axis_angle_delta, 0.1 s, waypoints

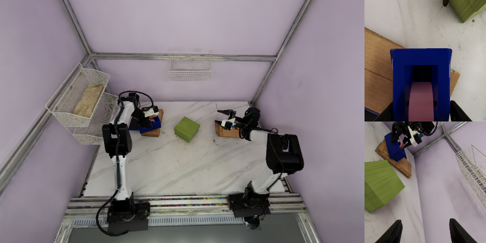R 421 -202 206, 52 85 -11, 50 -19 85, 60. L 493 217 89, 11 -43 -90, -96 -29 2, 62. Camera -115 77 875, 61 -8 -79, -9 -100 3

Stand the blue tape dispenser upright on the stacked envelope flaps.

right position: 0.0 0.0 0.0; rotation: -0.22 -0.95 0.24 0.1; gripper: 6.0
left position: -0.2 0.1 0.0; rotation: 0.41 0.45 -0.79 0.5; gripper: 9.2
